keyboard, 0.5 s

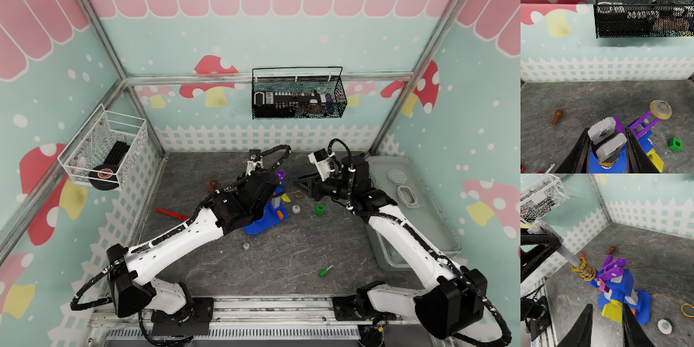R 131 592 443, -80 37 47, 60 39 70, 27. L -9 551 447, 6 36 93, 100 -2 -5, 31. Camera 883, 0 78 63, 100 0 0

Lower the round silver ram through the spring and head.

L> d2 f25 x13
